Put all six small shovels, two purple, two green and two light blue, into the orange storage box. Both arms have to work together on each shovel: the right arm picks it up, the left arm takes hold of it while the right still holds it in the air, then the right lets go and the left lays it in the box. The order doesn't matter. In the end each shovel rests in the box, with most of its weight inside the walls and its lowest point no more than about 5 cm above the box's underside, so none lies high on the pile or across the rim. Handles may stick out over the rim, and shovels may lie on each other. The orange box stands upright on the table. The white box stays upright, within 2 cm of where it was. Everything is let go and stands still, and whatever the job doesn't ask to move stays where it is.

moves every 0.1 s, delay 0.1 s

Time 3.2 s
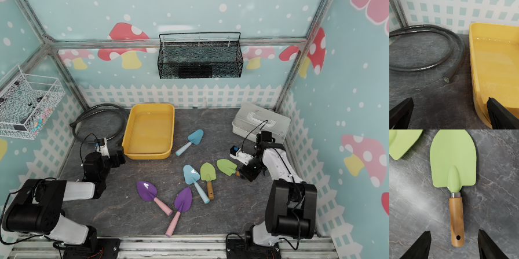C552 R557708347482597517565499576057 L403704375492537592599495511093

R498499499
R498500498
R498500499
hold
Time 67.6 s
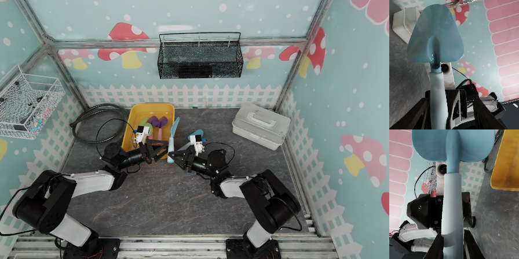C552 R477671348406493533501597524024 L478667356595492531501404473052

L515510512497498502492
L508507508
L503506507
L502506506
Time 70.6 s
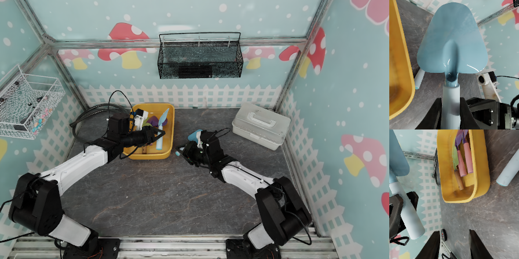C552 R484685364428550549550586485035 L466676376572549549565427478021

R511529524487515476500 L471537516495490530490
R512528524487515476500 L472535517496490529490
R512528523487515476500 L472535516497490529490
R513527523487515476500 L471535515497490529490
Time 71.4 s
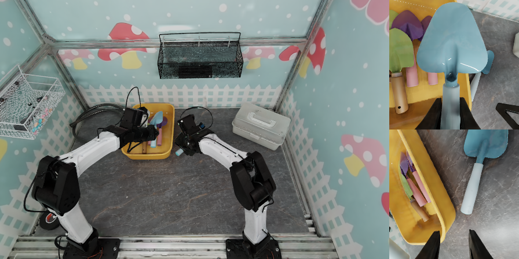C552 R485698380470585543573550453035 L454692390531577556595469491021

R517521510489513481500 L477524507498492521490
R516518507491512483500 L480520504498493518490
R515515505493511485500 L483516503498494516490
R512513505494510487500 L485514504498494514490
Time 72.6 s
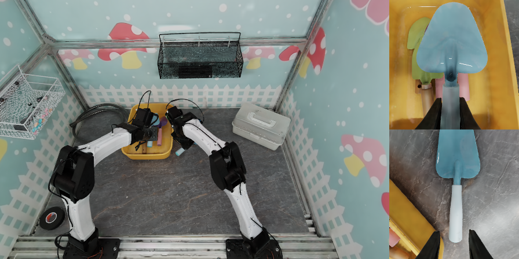C552 R488706387499595530574521436035 L447702396503581558600498498021

R507506500500504495500 L493506495498497505490
R506505501501504496500 L493505495498497504490
R505505502501504497500 L493505495498497503490
R504505502501503497500 L494505496498497503490
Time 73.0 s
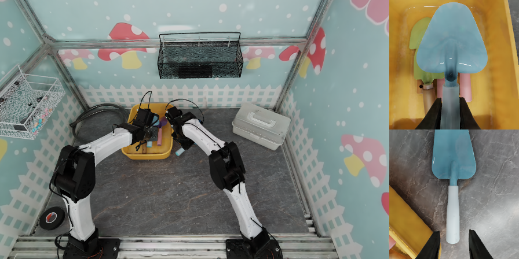C552 R489706386501596529573519435035 L446702396501581558600500499021

R504505502501503497500 L496504496498498502490
R503505501 L498504497
R501503501 L499503498
hold
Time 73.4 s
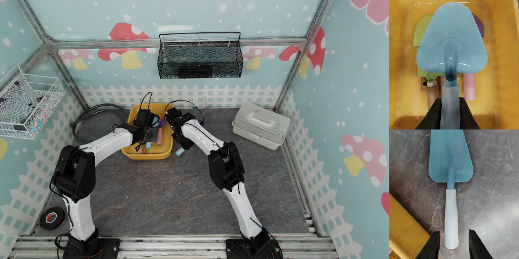C552 R490708387504595530572518433035 L445703395498582557600502500021

hold
hold
hold
hold
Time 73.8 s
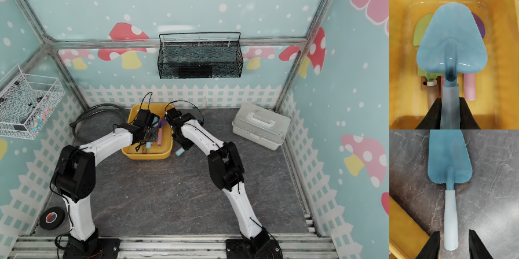C552 R490708387505595530572517433035 L445703395498582557600502501021

R500501502498499502509 L500506500
R500503504495498504509 L500511499
R500507508490497509505 L500521499501499500490
R501511509485495514500 L501529498502499500490
R505517510484495515500 L501532499
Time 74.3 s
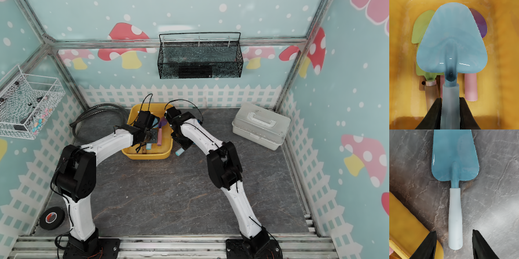C552 R488709389498597525572519433044 L445708394497583556600503501021

R505521507484495514500 L502530502503500499490
R499526501488494510500 L502522505504500499490
R493528498492494508500 L502516506505500499490
R492522497496495505500 L502507506504500499490
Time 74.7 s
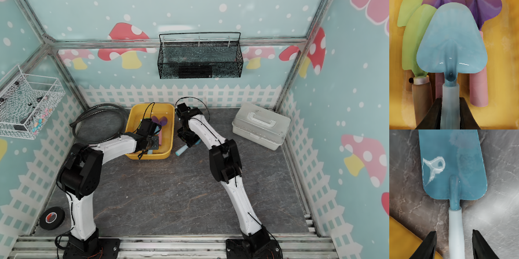C552 R491717393489599513570517431044 L445716394497582557600503501021

R493518499498497504500 L501507503
R495512500499497503500 L500507500
R496509500499497503500 L499508499
R497506498499497503500 L499508498
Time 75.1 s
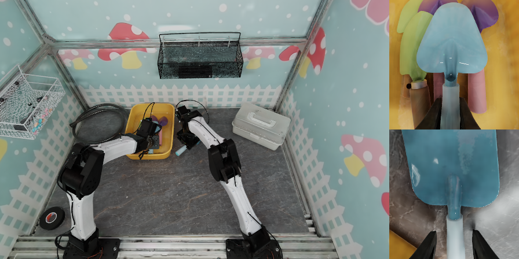C552 R490720393488598513571518432044 L446716395497581559600502502021

R497505498499498502500 L499508498
R498504497498498502460 L499508497499500500518
R498501499499498502460 L498509497498500500518
R498501498499498502478 L498508496498500501516
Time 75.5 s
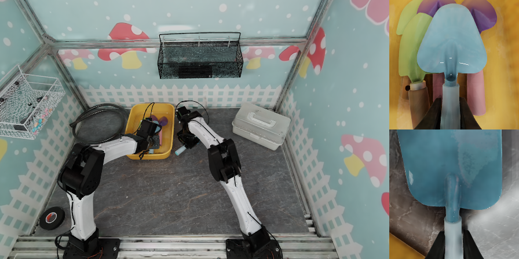C552 R490721393487598512571518432019 L446717396498580560600501502036

R499500499499498502481 L498506496
R501496499499499501481 L499501494
R503492498499500501481 L499495493
R505480497 L500480488497501499500
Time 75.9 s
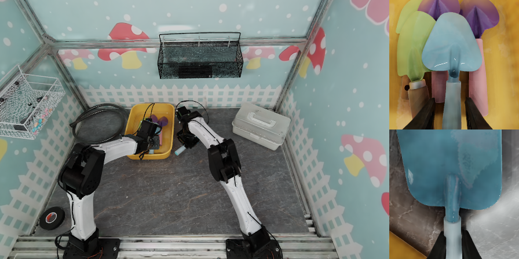C552 R489721393486598512572518433019 L446717395497580560600502502037

R507470495500500502490 L500465482497501498500
R507461489503499506490 L505452480498502492500
R509453486506498510490 L510441480500503485500
R508446482511498516490 L515442479500505479520
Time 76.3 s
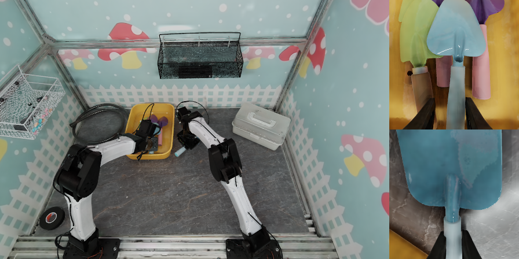C552 R491720386484599506573516434019 L445712390500584555600499501037

R503442487517498521490 L516451476498506475520
R499444490520497524490 L516458474496507473511
R494446493522496526490 L516459475495507472500
R491448495522496527490 L518456475495508471500
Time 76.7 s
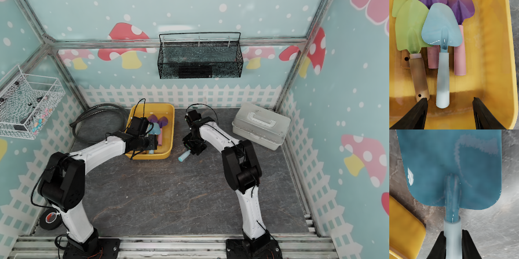C552 R495709376468594514570534437019 L448704382520584550598478497057

R490448495522496527490 L521453475496509470500
R489446497522496528490 L521453474497509470500
R488444497523496528490 L521452473497509470500
R488443498523496528490 L521452473497509470500
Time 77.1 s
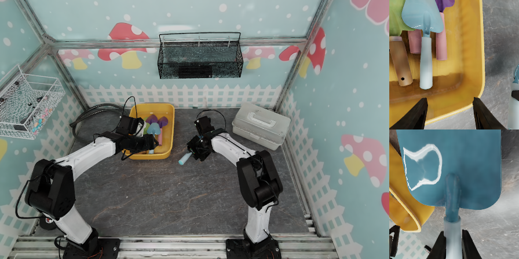C552 R494702369447582524562556446019 L452697376544580542589454495057

R487442497522496528490 L520450473497509469500
R487441498521496529490 L520449473497509469500
R487440498521497529490 L520448473498509469500
R486440498521497529490 L521446474499509469500
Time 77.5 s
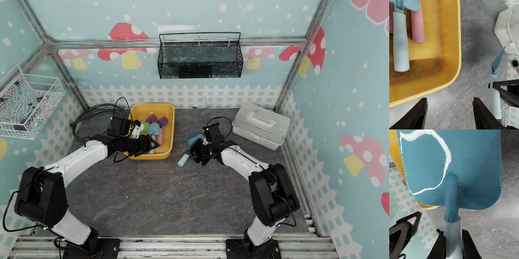C552 R492694364430564532549575457019 L456691368564569532574433497057

R486438498521496529490 L520445474500510468500
R485436499522496529490 L519443475500510468500
R486435499522496529490 L518442475501509468500
R485434499523496530490 L518441475501509468500
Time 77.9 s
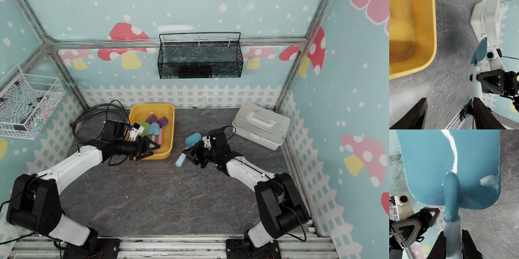C552 R489686361417543536532589467019 L460684361582552524554416500057

R485433499523496530490 L517440474501509468500
R484431498523495530490 L516439475502510468500
R484430498523495530490 L515439475502510468500
R484437498522495527490 L513441477504509471500
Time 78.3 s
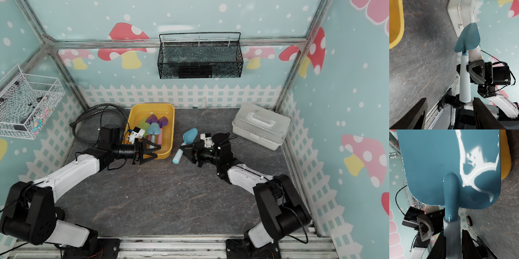C552 R486675361409517538510598481019 L465677354594530518529405506057

R485444495520495525490 L512442478505509474500
R489450494517496521490 L509445481507508479500
R493454494515497518490 L507449482509508482500
R496460494513498514490 L505455484510507487500
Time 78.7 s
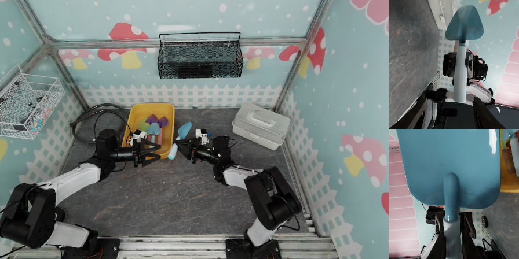C552 R482668361407497536494599492019 L467671351598512515511401511057

R498466494511498512490 L503461485510506490500
R498471495509499509490 L502466487509505492500
R499475495508499508490 L502471487508505494500
R499478496507499507490 L501474488508504495500
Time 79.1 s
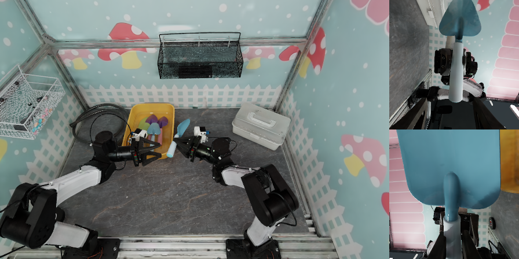C552 R481664360407490535488599496019 L468667350599505513504401510057

R499480496506499506490 L501476489509504496500
R500481497506500505490 L501478490509504497500
R500481496506500505490 L501479490509504497500
R500483497505500504490 L501481491508503498500
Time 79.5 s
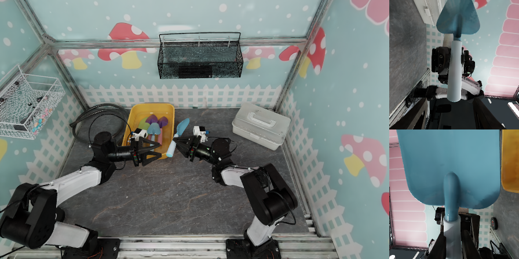C552 R481663360407487534486599498019 L468665348599503511502400508057

R500486497504500503490 L500485494506502498500
R501490499503500502490 L500491498503501499500
R501492499 L500497501
R501493500 L500499502
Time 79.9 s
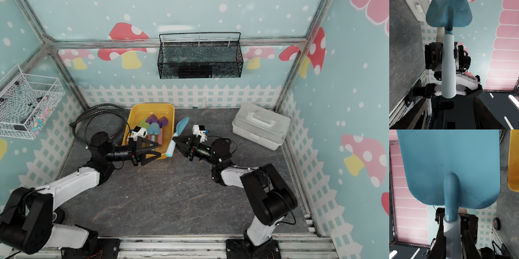C552 R481661359407484533484599500019 L468661346600501509501400502057

R501495500 L500499502
R500496500 L500499502
R500497501 L500499502
R500498501 L500500502
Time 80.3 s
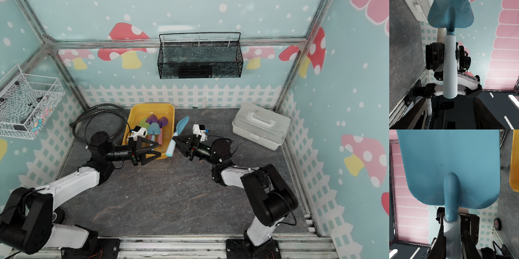C552 R481660359407484533483599501019 L468660347600501509501400502057

L500501502
L500502501
L500502501
L500503501
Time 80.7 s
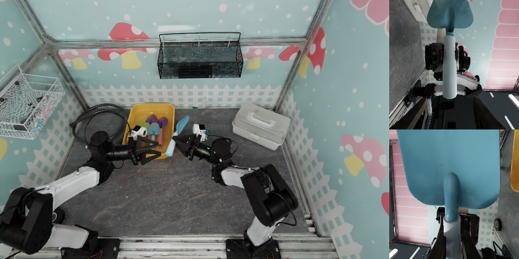C552 R481659359407483533483599502019 L468660347600501509501400502057

L500502501
L500502501
L500502501
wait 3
L507501501
L514501502500500501500
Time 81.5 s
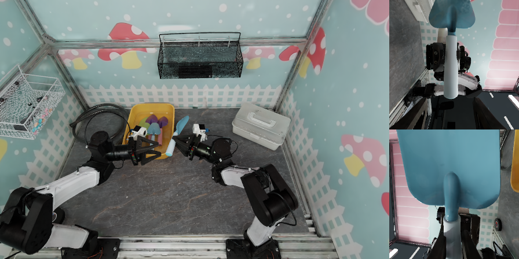C552 R481659359407483533483599502019 L469660347600501509501400502057

L525501503500500502500
L531501505
L530502506501499502487
L526503508501498502487
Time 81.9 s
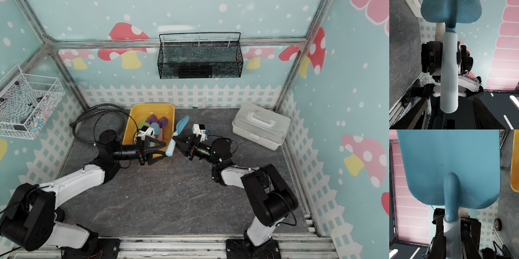C552 R481659359407484533483599501019 L478660346600502506502400504052

L515502508502497501492
L507501506502497501500
L502501504502498500500
L501500503
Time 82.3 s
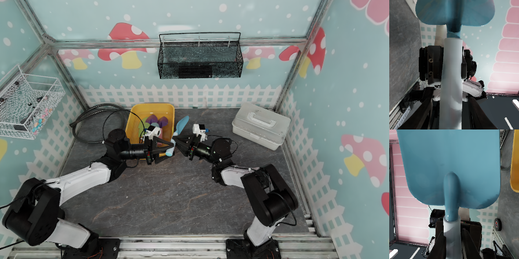C552 R481659359407484533483599501019 L482661347600504508503400504045

L500500502502499500460
L500499501502500500460
L500499501502500500476
L499499501502500500476
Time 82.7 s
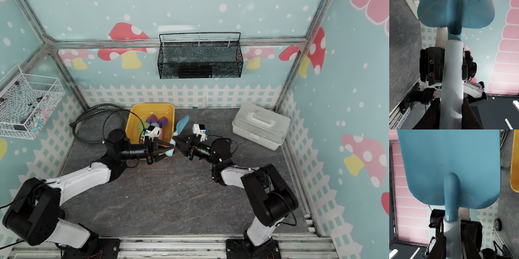C552 R481659359407484533483599501019 L482661348600504508503400504024

L499499501502500500476
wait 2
L499500500
R500501500499500500537
R501501500499500500537
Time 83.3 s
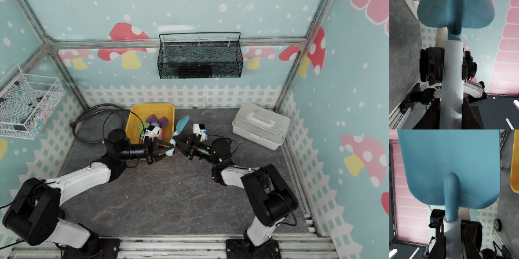C552 R481659359407483533483599502027 L482661348600504508503400503024

R504502498499500500529 L496500500
R507503498 L493499499
R516506494 L487503503500499504490
R524510490 L483507505501498507490
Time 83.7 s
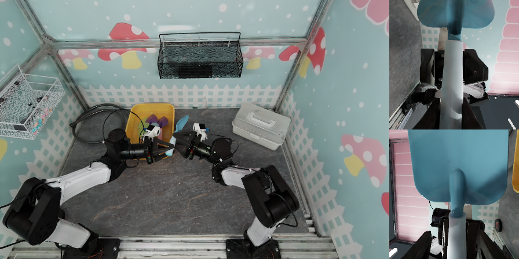C552 R482658359407482533482598504055 L481662349599505510505400502024

R532514488 L481512508502498513490
R534514486498498499500 L483512510504498518490
R532513484498497499500 L484514511505498521490
R531513483498496500500 L483520511504497524490
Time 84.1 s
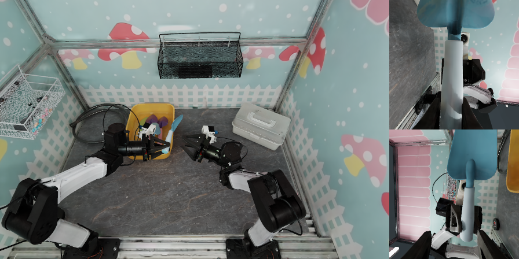C552 R493660356408483535483598504055 L476665355597519514519402498024

R523511484498496500500 L481529512502496526490
R516510486498496500500 L480536513501496528490
R508508489498496499500 L480540515500495528490
R505508491498497499500 L479540514499495528490
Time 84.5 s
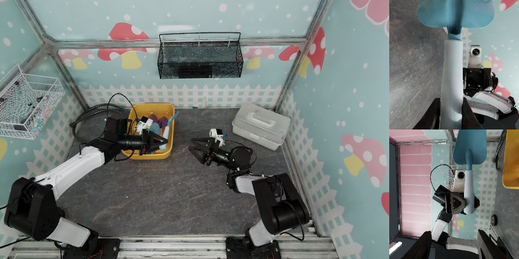C552 R499660354407482533482598504055 L472671361589541520543410492024

R503508494497498499500 L478537514500494528490
R502510495496499499500 L478533516501494528490
R502510496496499499500 L478532517502494528490
R502511497496499499500 L479531517502494527490
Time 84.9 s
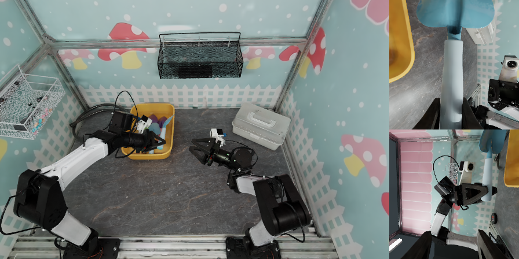C552 R499660353407482532482598505055 L466680367574562526566425493024

R502510498496499500500 L479531517502494527490
R501506500 L480530516502494527490
R501505500 L480528517503494527490
R500504501 L479527517503493527490
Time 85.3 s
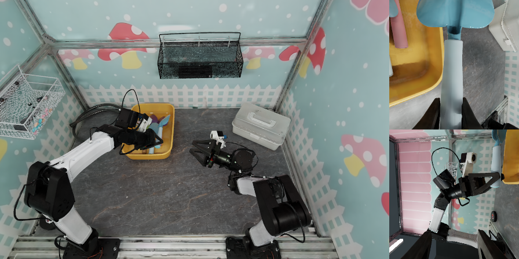C552 R499661352407482532482598503055 L461688374554578532583445493024

R500505502 L478526518503493527490
R500503502 L478526518503492527490
R500502501 L478525518503492527490
L479522516503493525490
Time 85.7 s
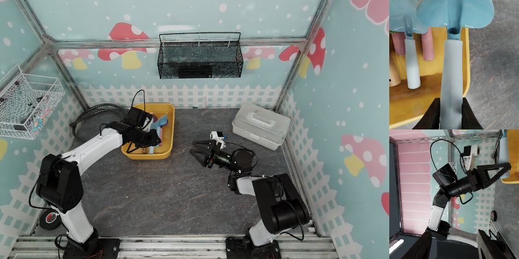C552 R499663352407483532482598501055 L457696380531587538595468494024

L481517512502493520490
L483513510502494517490
L485510508502494514490
L488509507502495512490
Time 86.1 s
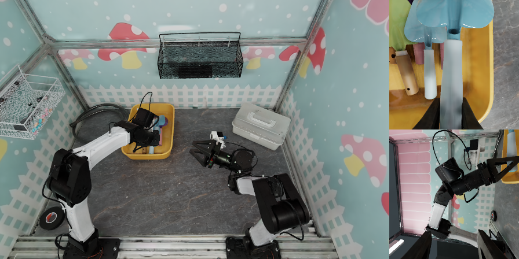C552 R499663352407483532482598501055 L453701385514590542599486497024

L489508505501495511490
L490507504501495510490
L492505503501496507490
L492505502500496507490
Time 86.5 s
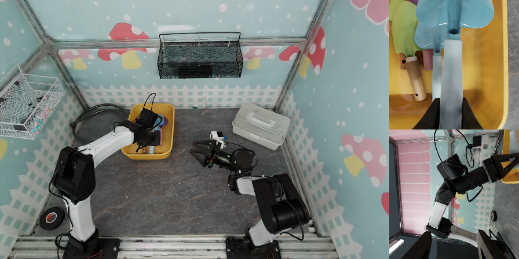C552 R499663352407483532482598501055 L451703387505590544600495498024

L492506503500496507490
L494506502500496507490
L495505499500496505490
L496503498499496503490
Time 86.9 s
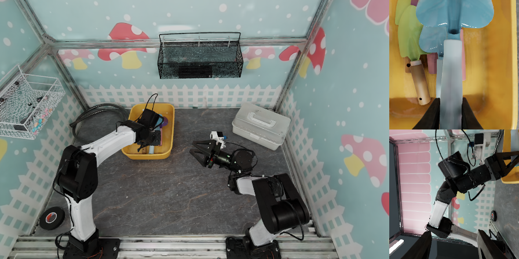C552 R499663352407483532482598501055 L450704388501589545600500499024

L496501498499497502490
L496501498499497502490
L495502497499497502490
L496502497499497501490
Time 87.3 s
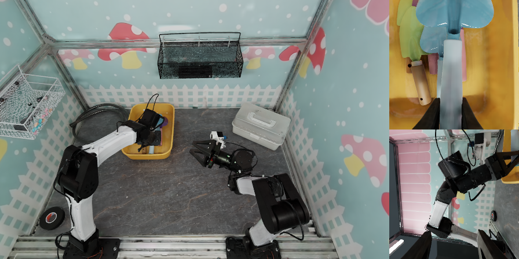C552 R499663352407483532482598501055 L450704388499589545600501499024

L498502497
L499502498
L500502498
hold
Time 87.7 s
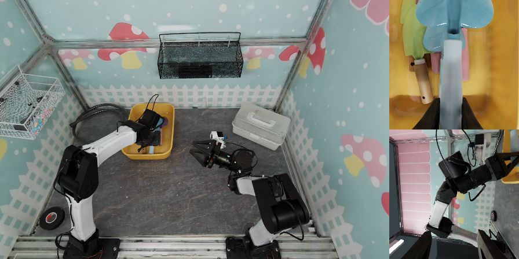C552 R499663352407483532482598501055 L449704388498589545600502501024

hold
hold
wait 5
L500508499500500501490
L501515499501501502490
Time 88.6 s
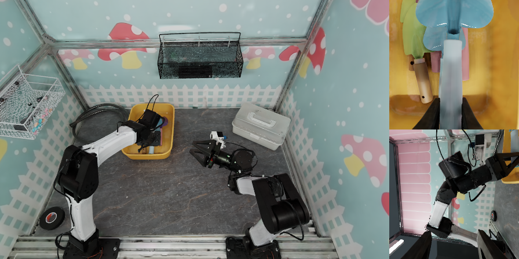C552 R499663352407483532482598501056 L449705387498590544600502501024

L501525501502501502490
L502531503503501502490
L502529506504501501490
L502524508504501500490
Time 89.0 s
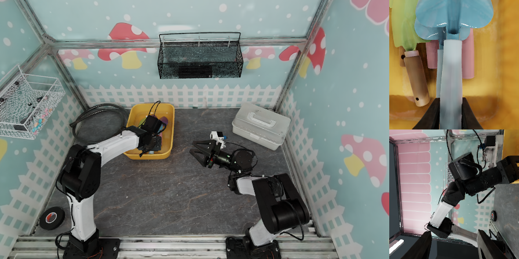C552 R499663352407483532482598501056 L449715385495590542600505501024

L503510510505501499490
L502510505
L501511502
L500511499
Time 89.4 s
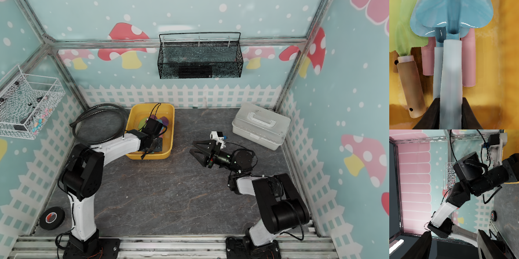C552 R499663352407483532482598501056 L450715388496588548600504502024

L500511498498501500514
L500512498498501500514
L500512497497501500513
L498511495496501501500
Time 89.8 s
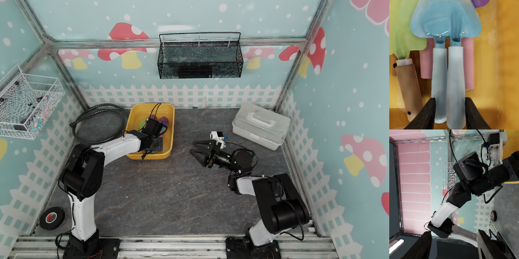C552 R499663352407483532482598501056 L450715389497587550600503501037

L498505493496501501500
L499499491496501501500
L499481487496501501500
L499463482496501501500
L499449480496501501500
